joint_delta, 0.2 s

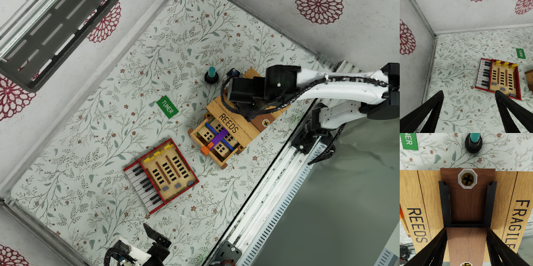R joints 30 85 76 -78 5 42, 236 -183 170, 13 -5 -99, -21 -98 2, 62. L joints 14 50 49 -41 14 13, 270 330 227, 76 -7 -64, -10 -100 -1, 89. Camera 219 106 985, 11 -15 -98, -81 -59 0

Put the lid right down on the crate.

R576525535501514581487 L500500500500500500501
